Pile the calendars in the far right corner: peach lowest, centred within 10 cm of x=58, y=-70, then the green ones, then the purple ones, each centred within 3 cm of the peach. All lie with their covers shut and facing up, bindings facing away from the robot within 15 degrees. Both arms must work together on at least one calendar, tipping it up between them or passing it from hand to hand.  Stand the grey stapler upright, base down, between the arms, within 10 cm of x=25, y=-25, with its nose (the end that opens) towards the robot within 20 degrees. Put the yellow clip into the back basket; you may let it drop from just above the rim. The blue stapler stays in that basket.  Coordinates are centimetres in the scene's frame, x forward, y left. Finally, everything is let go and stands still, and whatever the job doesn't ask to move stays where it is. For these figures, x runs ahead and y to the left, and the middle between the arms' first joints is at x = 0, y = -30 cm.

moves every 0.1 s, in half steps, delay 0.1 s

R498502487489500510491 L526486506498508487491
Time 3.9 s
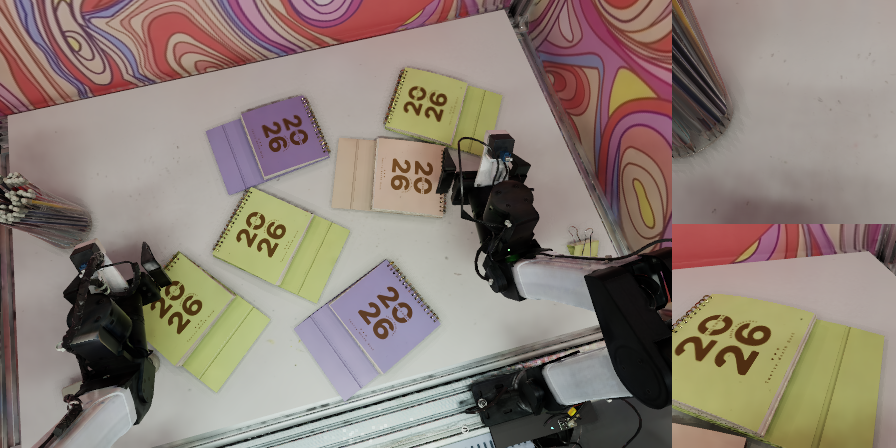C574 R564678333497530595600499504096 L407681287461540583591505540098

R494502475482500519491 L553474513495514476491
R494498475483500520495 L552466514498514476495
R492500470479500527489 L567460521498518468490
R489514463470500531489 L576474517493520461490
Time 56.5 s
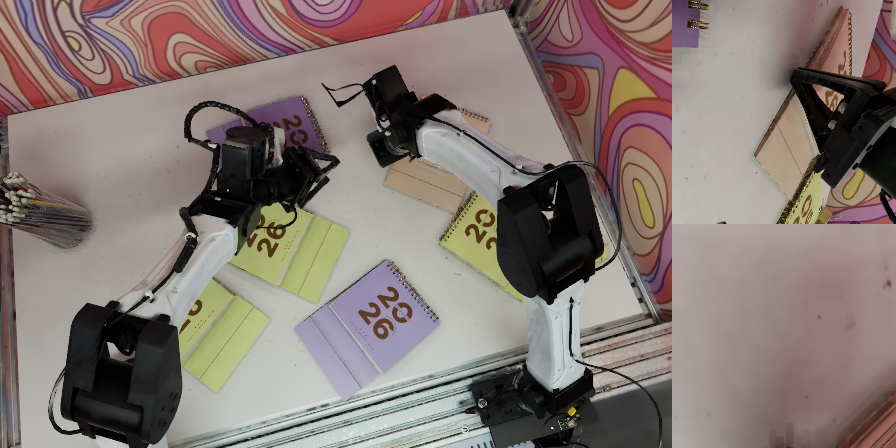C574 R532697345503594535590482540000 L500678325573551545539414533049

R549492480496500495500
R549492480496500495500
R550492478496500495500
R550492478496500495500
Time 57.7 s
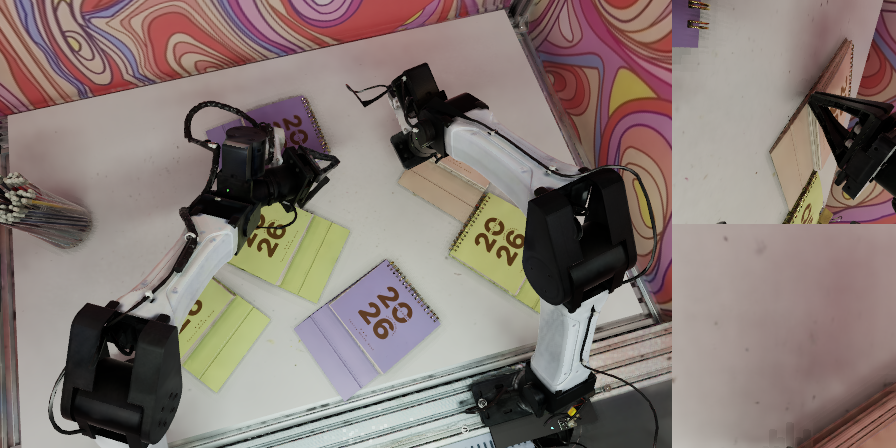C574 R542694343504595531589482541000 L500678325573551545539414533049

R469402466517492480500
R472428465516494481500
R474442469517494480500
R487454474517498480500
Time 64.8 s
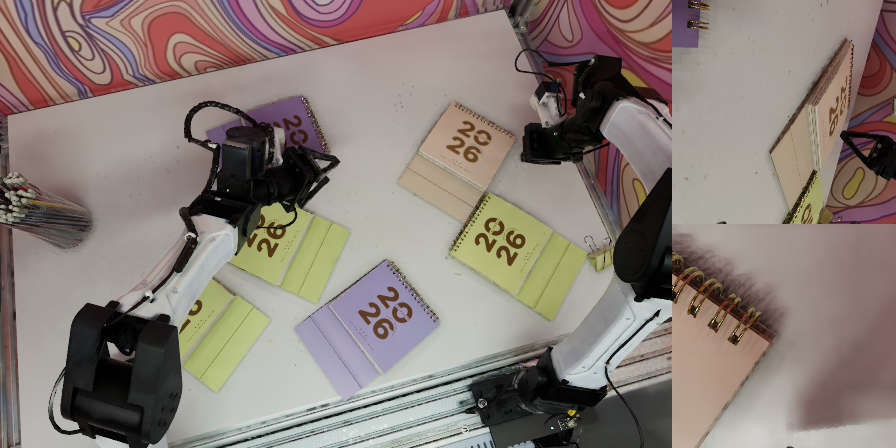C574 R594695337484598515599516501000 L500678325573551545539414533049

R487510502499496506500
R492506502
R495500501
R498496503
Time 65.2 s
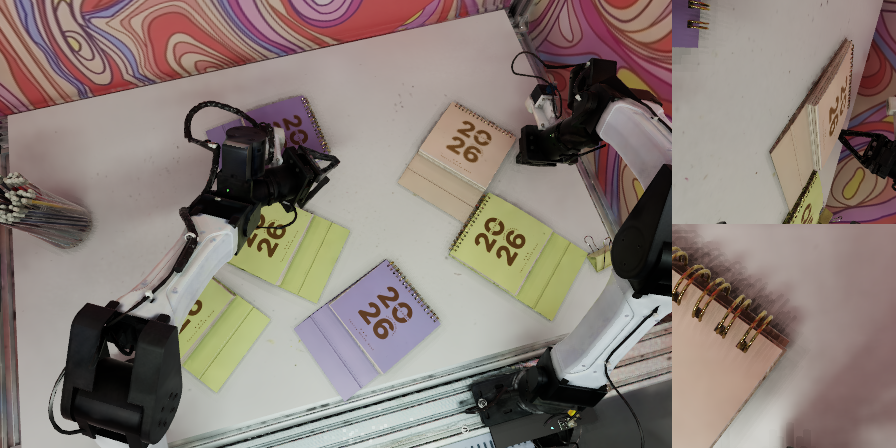C574 R593697337481597513598519501000 L500678325573551545539414533049

R501496503
R501496503
R501496503
R501496503
R501496503
R501496503
R501496503
R503496502
R494496506500504500500
R487496511500508500500
R482498515500512500500
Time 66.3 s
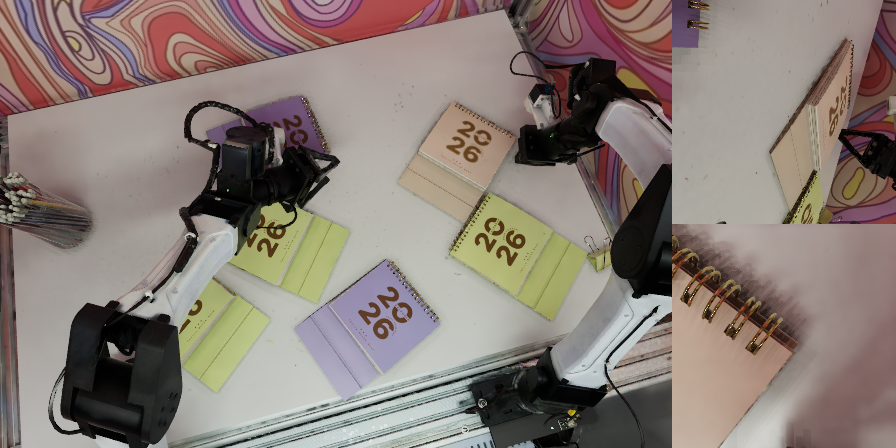C574 R592697337481597514598519502000 L500678325573551545539414533049

R479500516500514500500
R486504520501514498500
R493506524503510499500
R495506532504508498500
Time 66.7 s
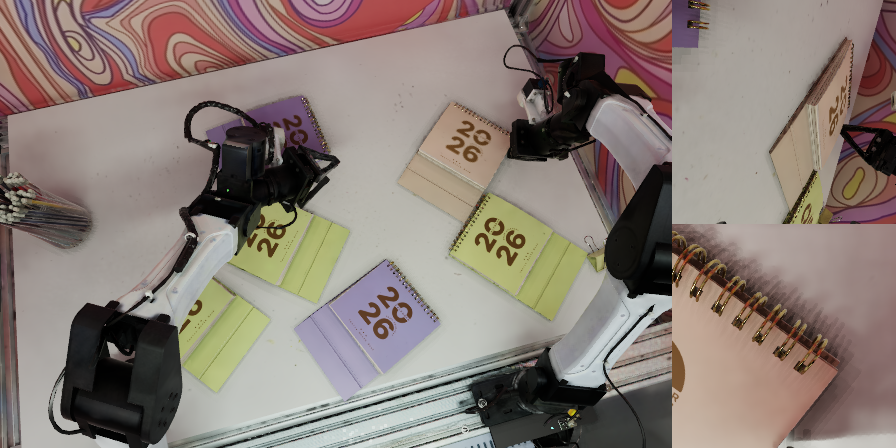C574 R588696339481597515598519500000 L500678325573551545539414533049

R494506538505504499500
R489504542505502499500
R485504542505502499500
R484504539505502499500
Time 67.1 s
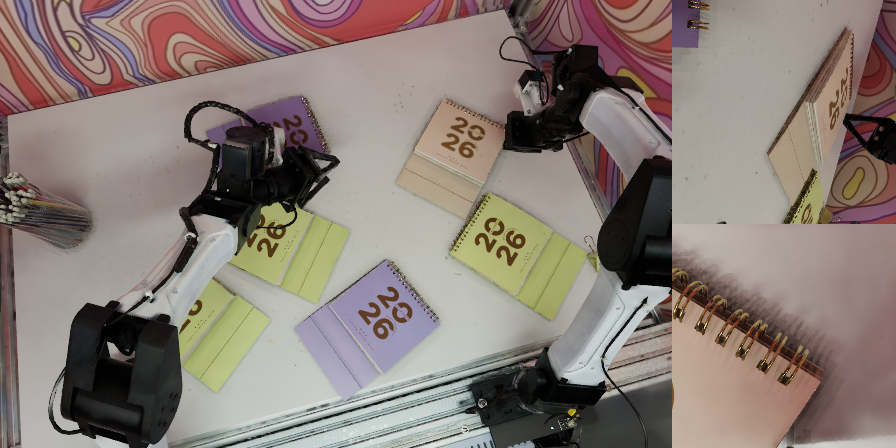C574 R587696345481597518598519501000 L500678325573551545539414533049

R483504537505502499500
R482506534504502500500
R481508536504502500500
R480510535504502500500
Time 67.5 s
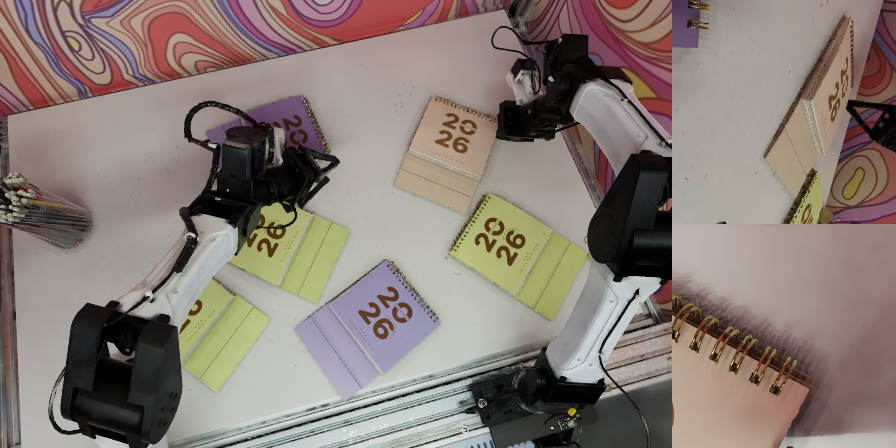C574 R584695351481596521598519503000 L500678325573551545539414533049

R478508533504500500500
R475508534504500500500
R474508533506500501500
R473508530504500500500
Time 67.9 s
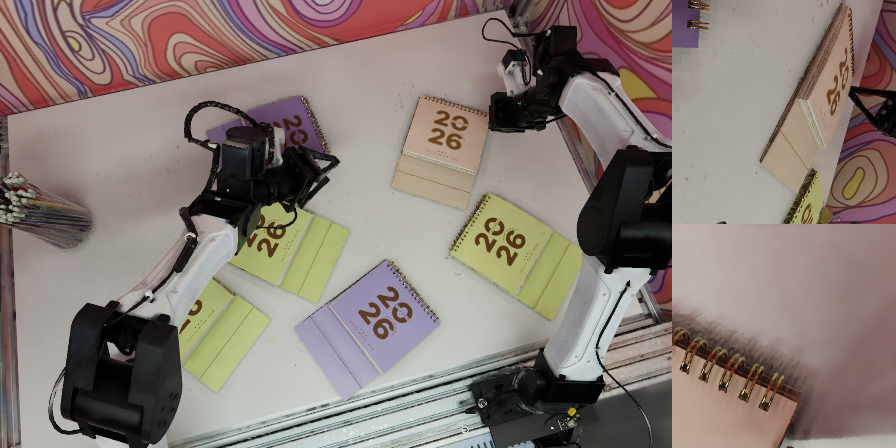C574 R580695356481595523598518506000 L500678325573551545539414533049

R471510529503500502500
R471512529503500502500
R470514527503500502500
R468514523503500502500
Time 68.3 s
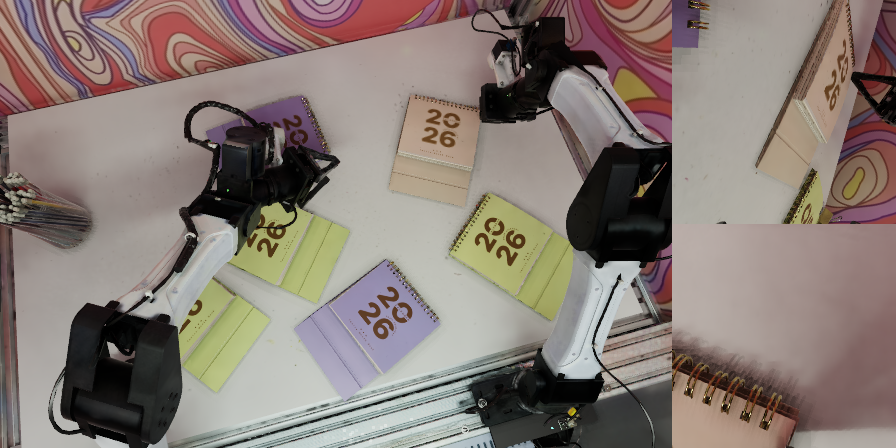C574 R576695361480594526598518509000 L500678325573551546539414533049

R466512526503498502500
R463512527505498503500
R464512525
R465512521503500502500
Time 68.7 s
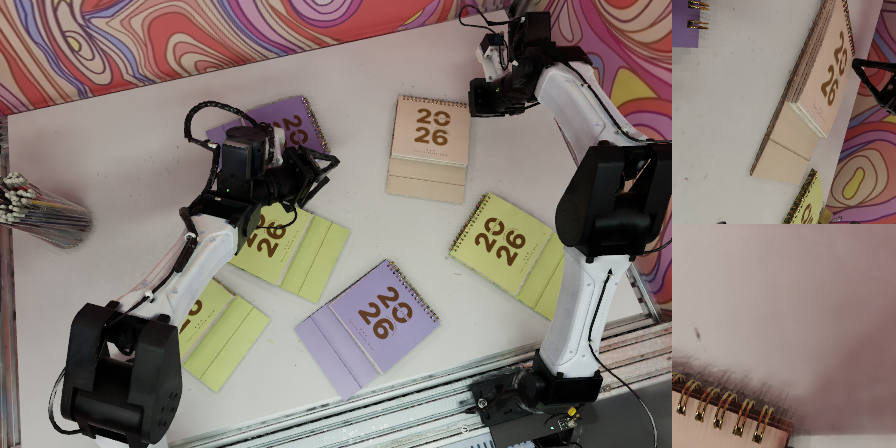C574 R571695365480594529598518512000 L500678325573551546539414533049

R464512523505498503500
R463510520
R461508519505498503500
R482490515
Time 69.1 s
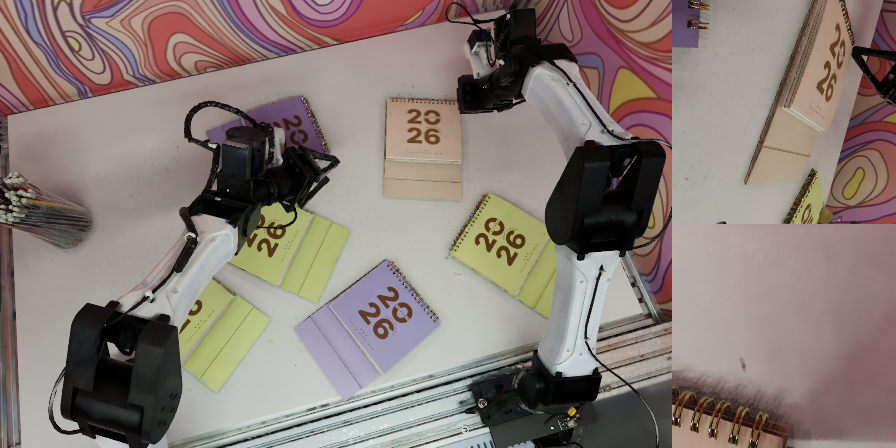C574 R566695367478593530597518515000 L500678325573551546539414533049

R503470511
R511444504
R509426496
R510438487
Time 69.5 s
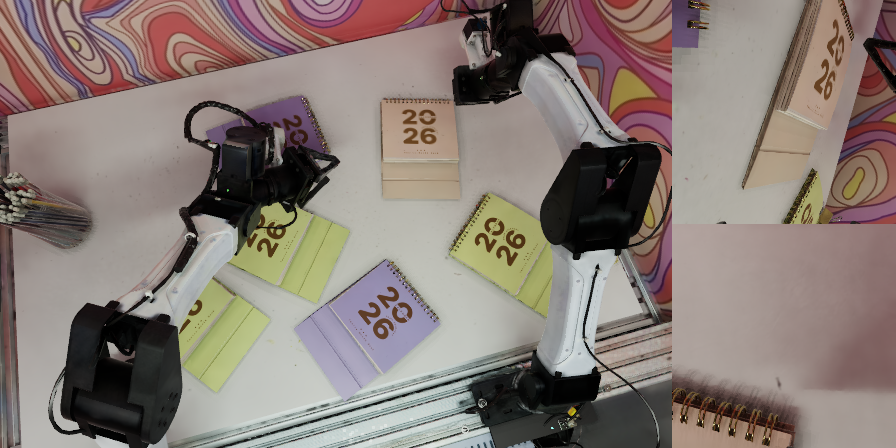C574 R563690370477592533597518517000 L500678325573551545539414533049

R487440474497500494500 L474500496494494503500
R467444462496498486500 L450500494488488505500
R464442463498498483500 L440502492485484505500
R444438460504496477500 L448496493488486505500
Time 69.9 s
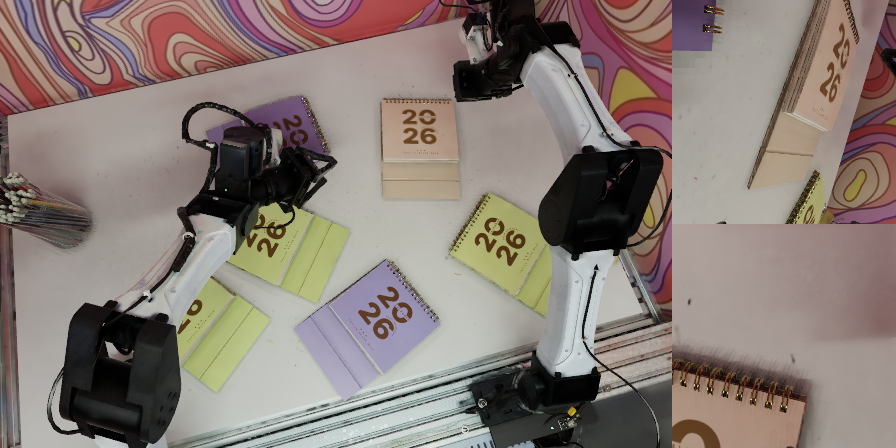C574 R561686367480594529597516518000 L497679325572552546539415536049

R442438464508496475500 L469488489494492503500
R457444470510500476500 L488482488
R457460466508502475500 L493480489
R459472462506502471500 L493480489
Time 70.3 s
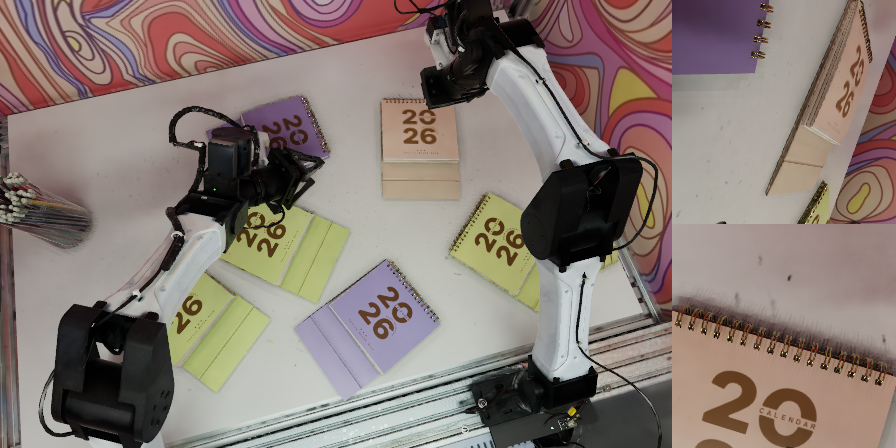C574 R547680361487595529596505527000 L493681326569555546539417540049

R470478464505504473500 L494482490
R462480462507502472500 L494482494
R459480460508502470500 L495490497
R469478466509504473500 L497500498
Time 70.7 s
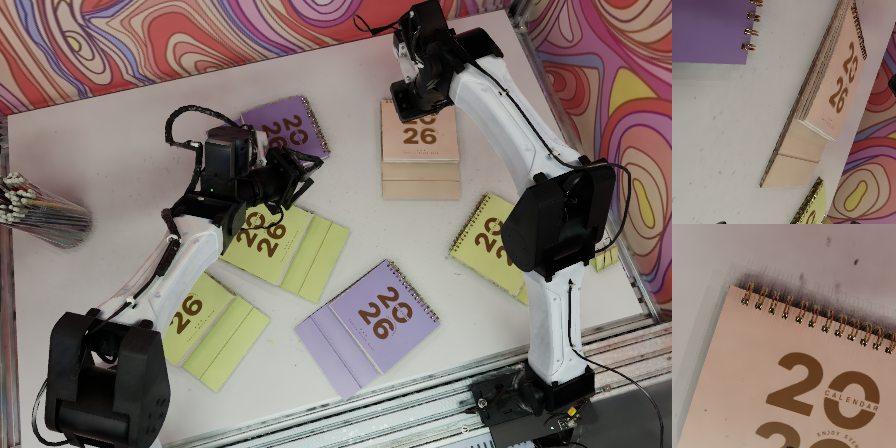C574 R537680355497595530595493532000 L492678325569555547539417540049

R464480463510502471500 L497506498
R463482464513502470500 L498506499
R471484471513504473500
R463490472513502473500
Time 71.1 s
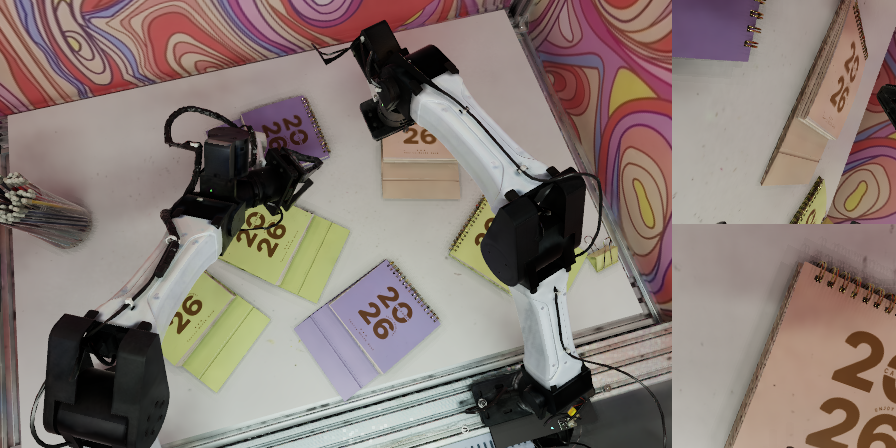C574 R526680348507594532591480537000 L492678324569555547539417541049

R460496470514502471500
R469504477512504472500
R492536493508506479500
R521558512505510484500
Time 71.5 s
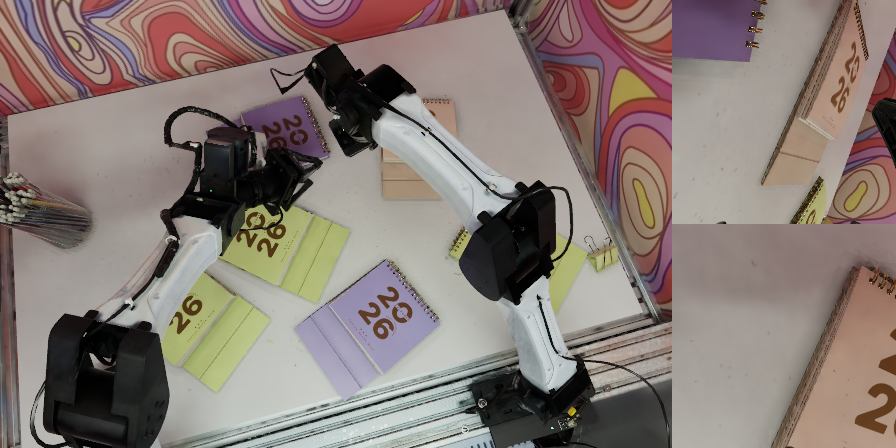C574 R515679342514591538586470541000 L492678324569555547539417541049

R536552519504512489500
R536552526505512491500
R529550526506510494500
R524550523506508494500
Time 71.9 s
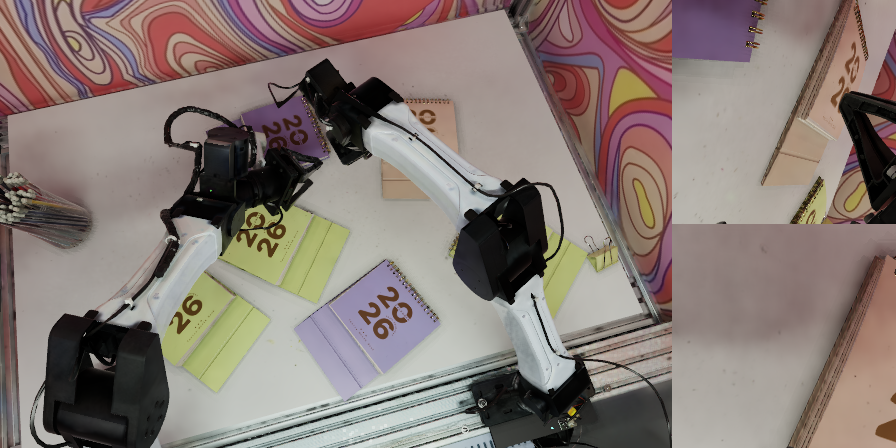C574 R516685343518591538585467540000 L492678324569555547539417541049

R523546520504508493500
R522542518504506493500
R521538515504506493500
R523536511504506493500
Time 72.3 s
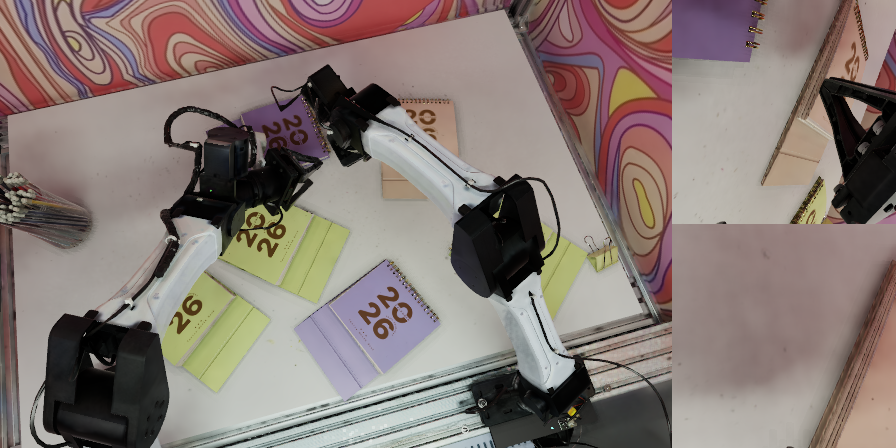C574 R516690344518591538586467539000 L492678324569555547539417541049

R523534511504506493500
R523534511504506493500
R522532510504506493500
R522530510502506492500
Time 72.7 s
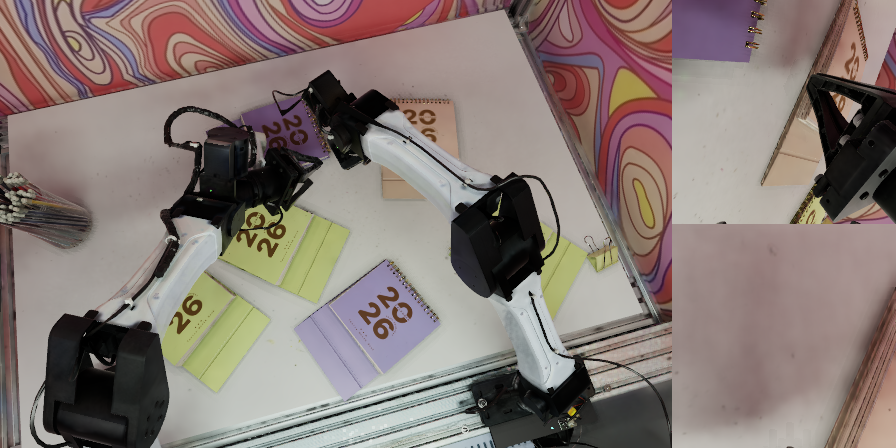C574 R516693344517591539586467539000 L492678324569555547539417541049

R524526510502506492500
R524522510502506492500
R524518510502506492500
R524516510502506492500
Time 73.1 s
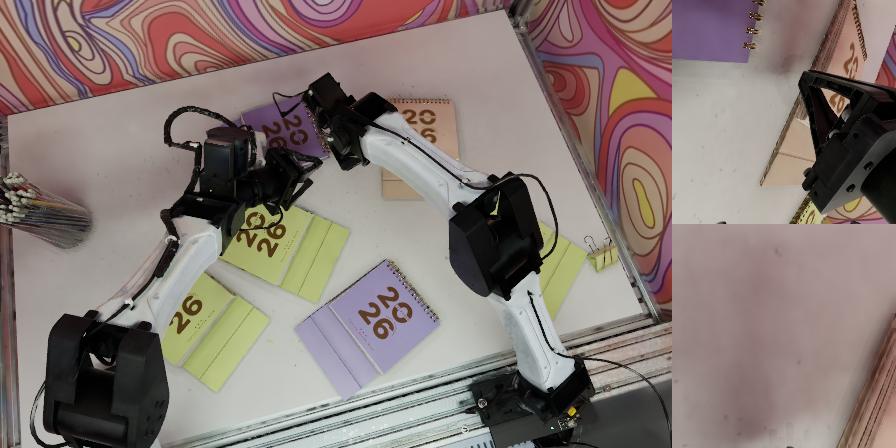C574 R516694344517591539586467539000 L492678324569555547539417541049

R525516508502506492500
R522514506501506494500
R515510502500504496500
R504504500
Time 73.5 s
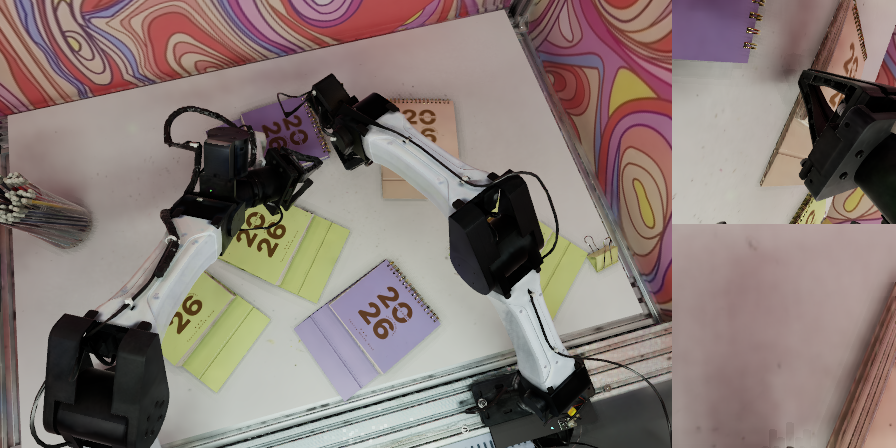C574 R519696345520590539586464537000 L492678324569555547539417541049

hold
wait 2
R498470492
R499440486
R520430474496506507515
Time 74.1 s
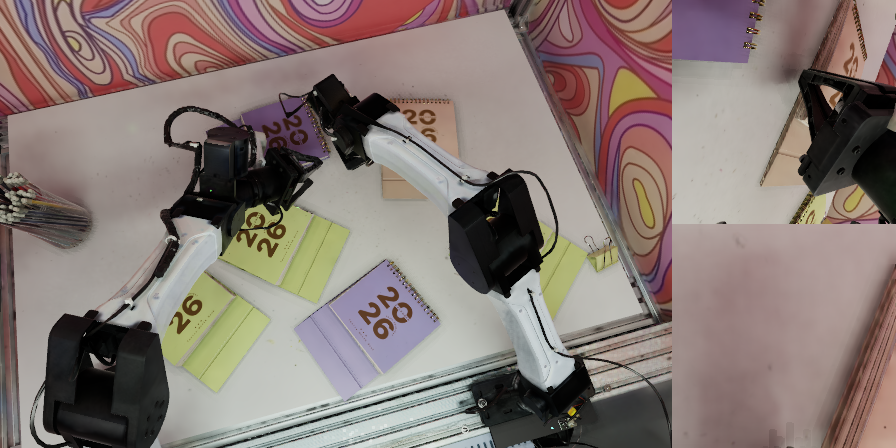C574 R520696345522590539586463537000 L492678324569555547539417541049

R539418469493510517515
R557420462489514526534
R572430461485518533523
R559446470489516531512
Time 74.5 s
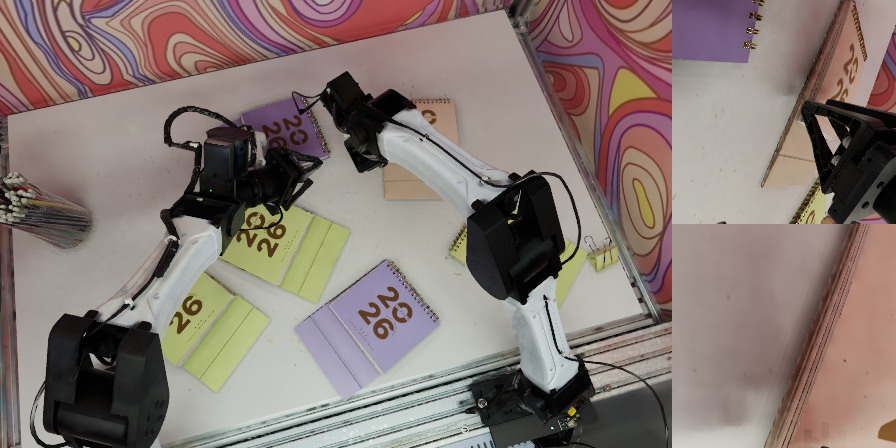C574 R527692340521592532588468535031 L492678324569555547539417541049

R552462470487516534524
R545468466486514536524
R534466466489512535512
R538462471490512536520
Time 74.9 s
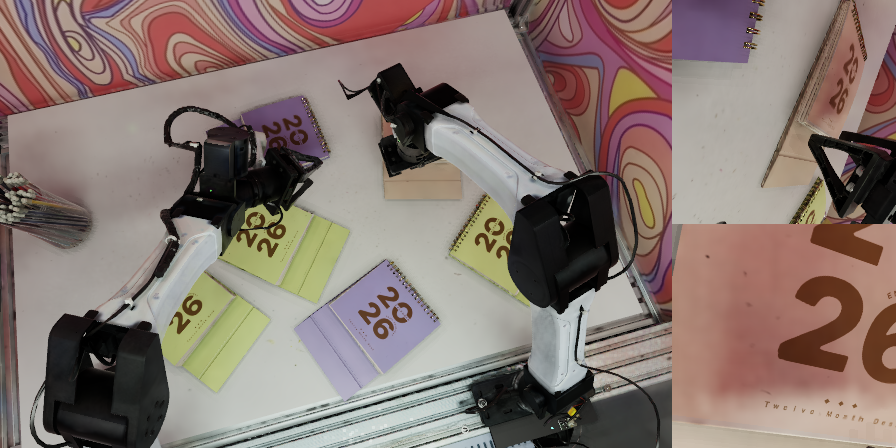C574 R540691334514597520594481527060 L492678324569555547539417541049

R536464477493512535520
R527468478493510531511
R515482486497504524500
R501490491503498518500
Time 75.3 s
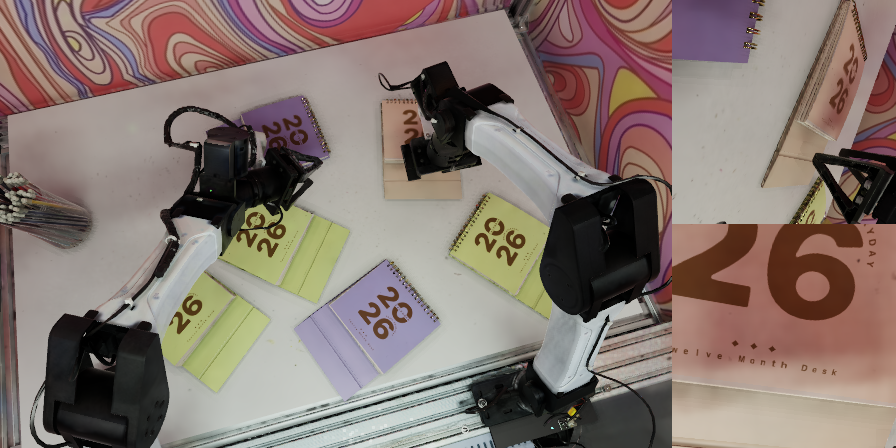C574 R550691330505599513598492518079 L492678324569555547539417541049

R497496494505496515500
R494490499506494513500
R489476507509494512500
R488474512510494511500
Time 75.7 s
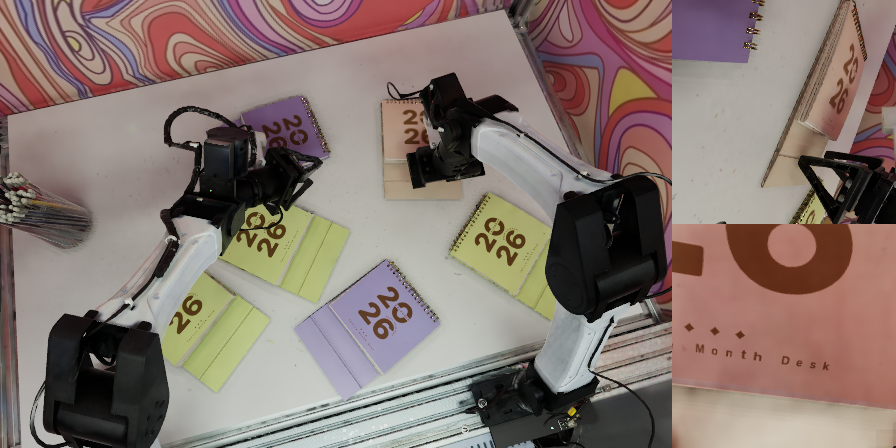C574 R552696328503599510598495517080 L492678324569555547539417541049

R489478510510494511500
R490484506508494510500
R490490506507496509500
R491494504507496509500
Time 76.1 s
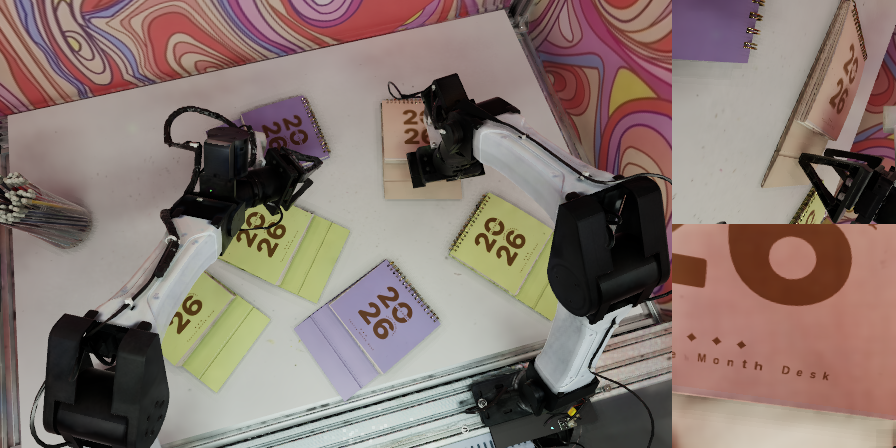C574 R551696329502599512598496518080 L492678324569555547539417541049

R491496504505496507500
R491496504505496507500
R489496503502496508500
R489496503503496506500
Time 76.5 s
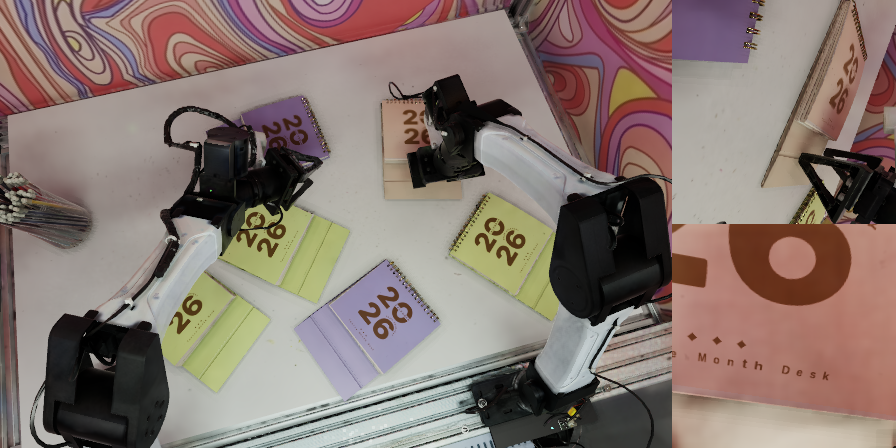C574 R551696329501599513598497517080 L492678324569555547539417541049

R489496503503494506500
R489496503503494506500
R491496504503496506500
R492496502
R495496501
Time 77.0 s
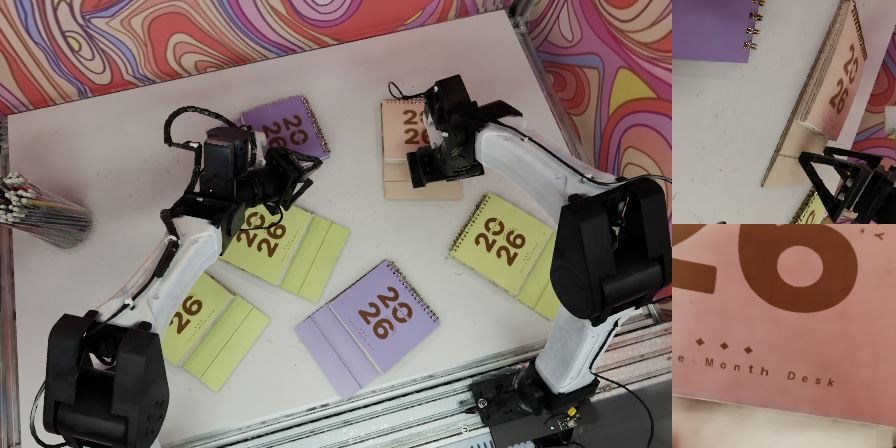C574 R551696329499599514598498519080 L492678324569555547539417541049

R496494500
R497494498
R498494496
R499494497
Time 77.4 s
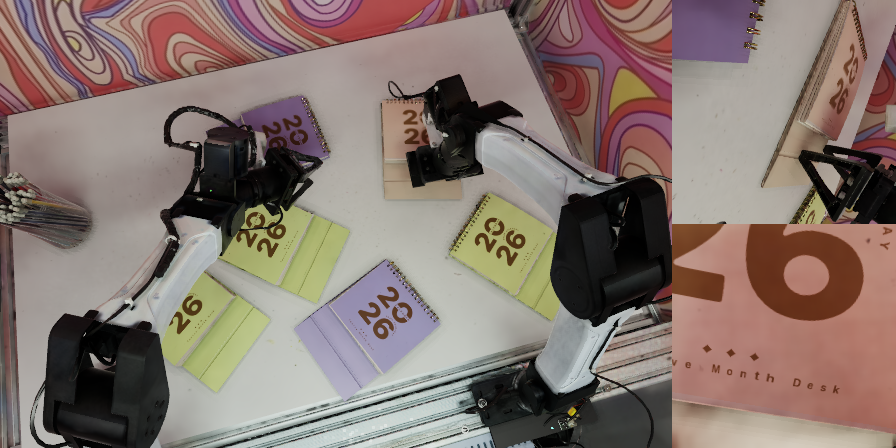C574 R551696330498599515598499519080 L492678324569555547539417541049

R499494497
R499494497
R499494497
R499494497
R501494498
R501494498
R501494498
R499494509
R499494522
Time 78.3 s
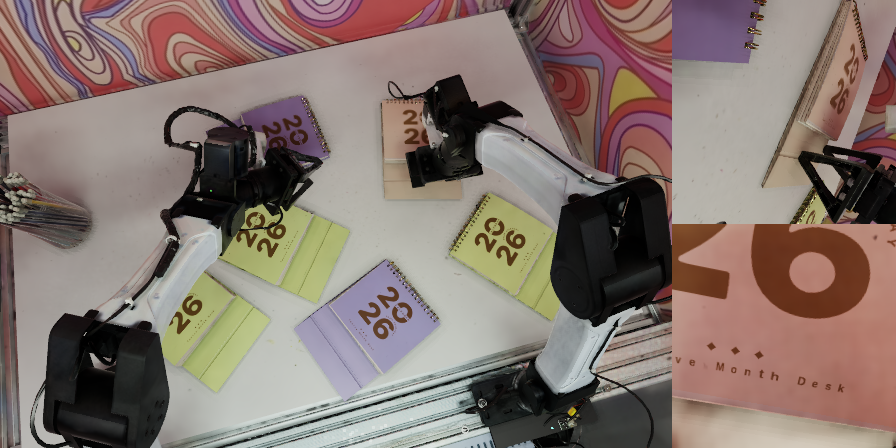C574 R550696329498599514598500519080 L492678324569555547539417541049

R494492534
R492496546
R495512541
R500524532495500497500
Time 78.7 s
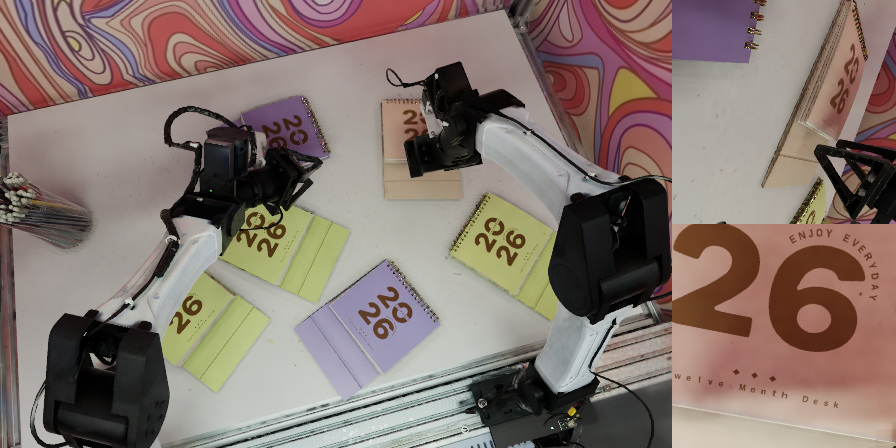C574 R549692334497598517598500520080 L492678324569555547539417541049

R502526529492500498500
R500520532495502497500
R498518536
R499520534
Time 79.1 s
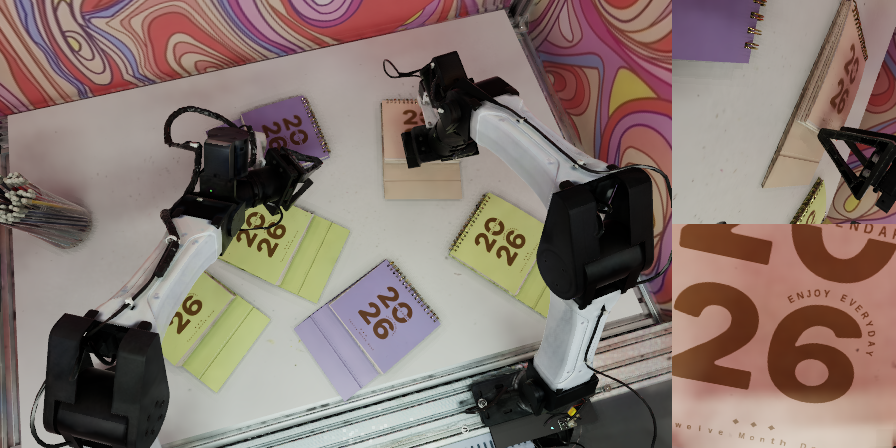C574 R548693338497599516598500520080 L492678324569555547539417541049

R501522533
R501522533
R502522532
R502520532
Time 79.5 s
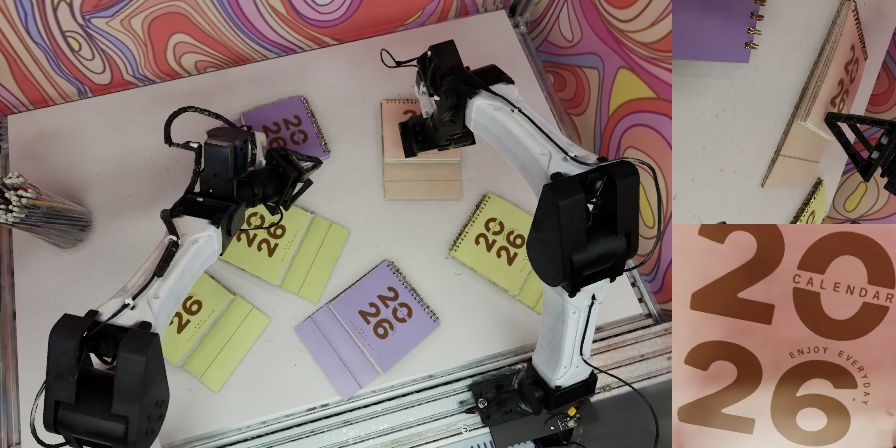C574 R547692343497599517598500520080 L492678324569555547539417541049

R505502512
R506482494495500497500
R495464493498498496485
R483440502503496495485
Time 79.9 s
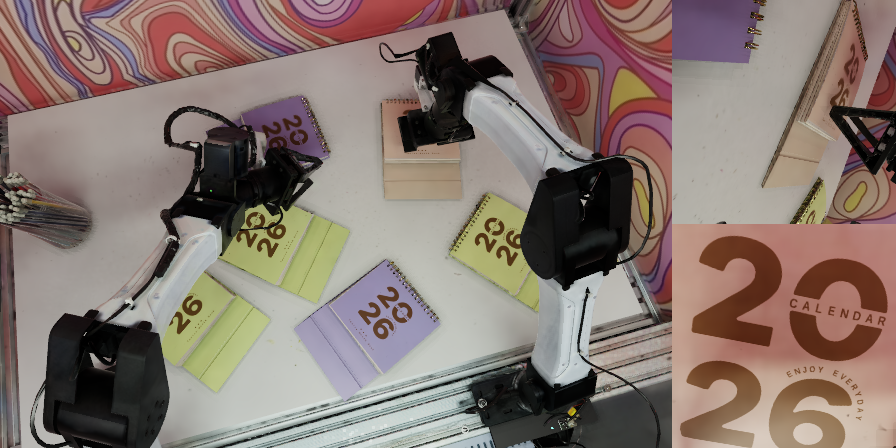C574 R547692344498599514598499520076 L492678324569555547539417541049

R457444521518492490477
R436462525525486485484
R426488524529484478477
R425494533533484475484
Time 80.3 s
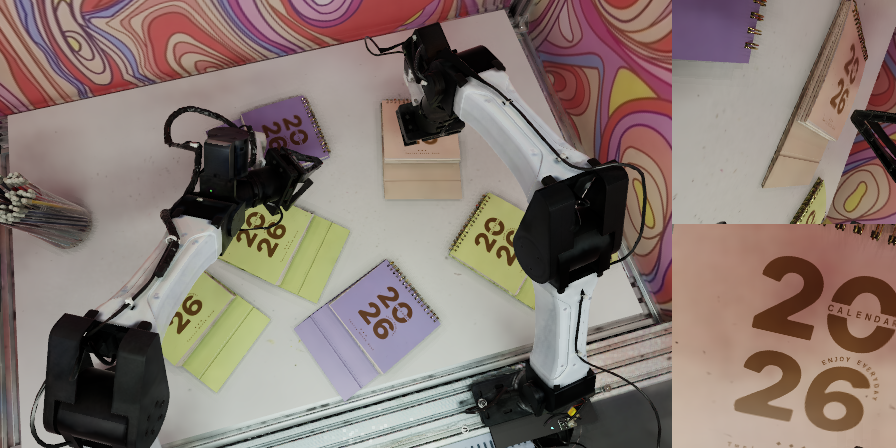C574 R540685345501598519597494525047 L492678324569555547539417541049

R429496549537486476477
R434500557540486475484
R435514559539486474479
R436522553537486473487
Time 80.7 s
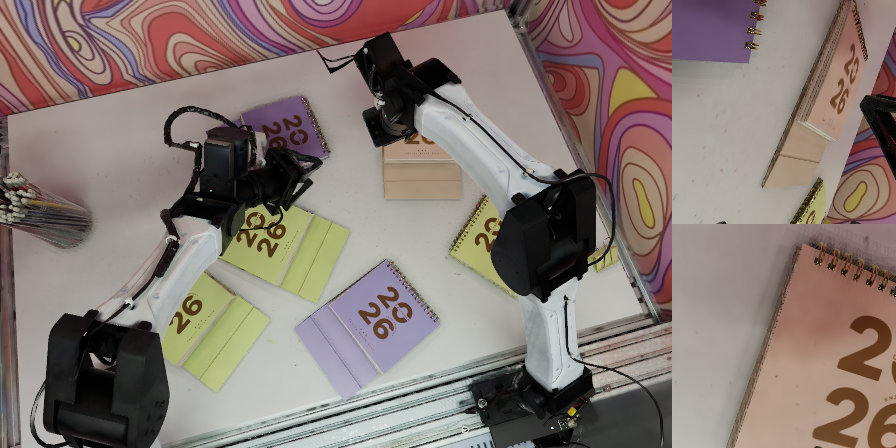C574 R528682347507594535592480534016 L492678324569555547539417541049

R455518545528492479495
R471530541522496485495
R483538541519500491495
R487546541517502491500
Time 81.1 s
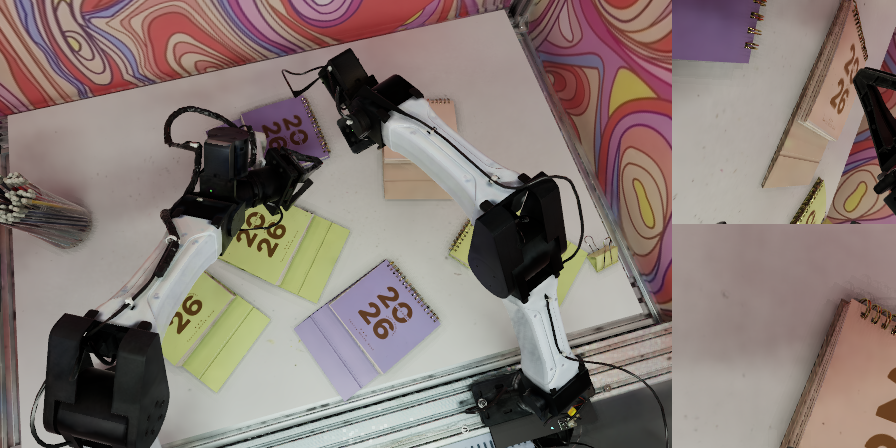C574 R519685350511589545587469539000 L492678324569555547539417541049

R492554533513502494500
R497556524509502493500
R498550520507502495500
R499546518506504497500
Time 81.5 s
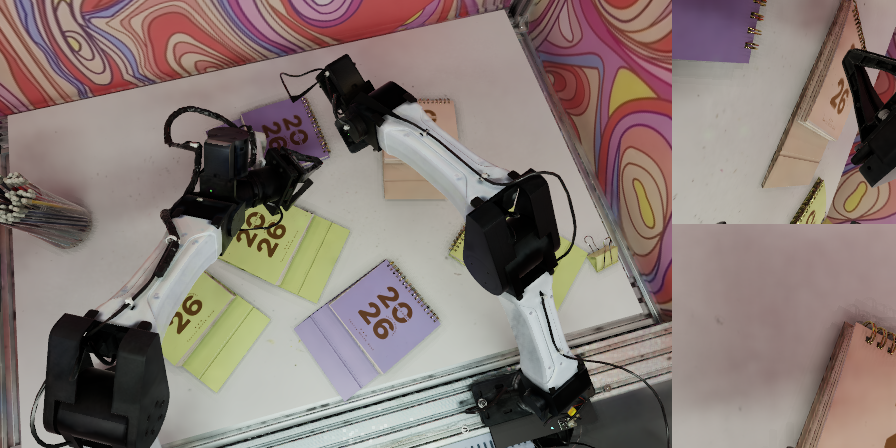C574 R519688352513587548586466538000 L492678324569555547539417541049

R500550516505504496500
R501552514503504495500
R500554512503504495500
R503550511503504495500
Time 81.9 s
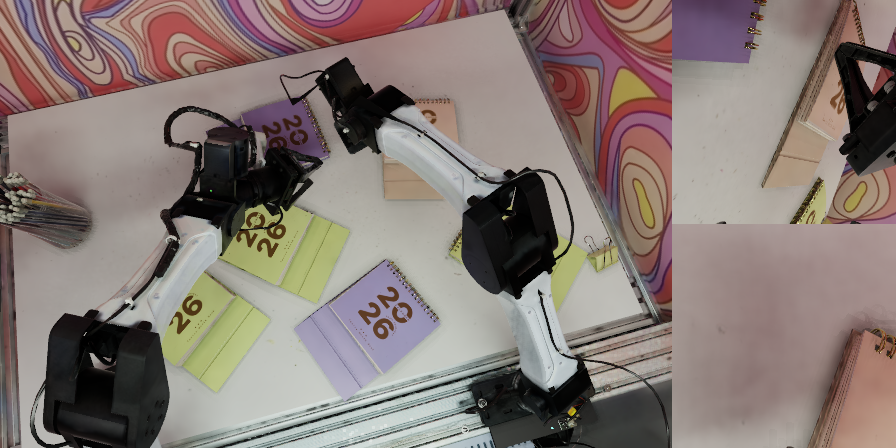C574 R518691353512586549586466537000 L492678324569555547539417541049

R503542511503504495500
R500536512505504496500
R500534512505504496500
R500534512505504496500
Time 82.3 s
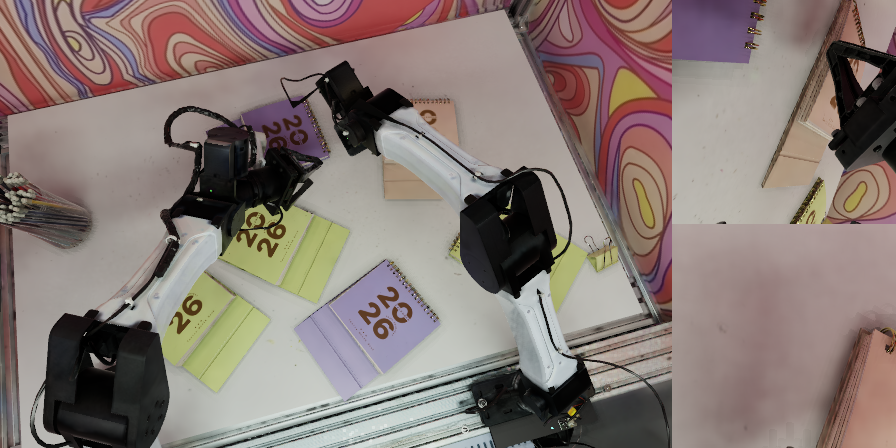C574 R518692353512586549586466537000 L492678324569555547539417541049

R501534510503502495500
R502530508
R501518503
R501504503
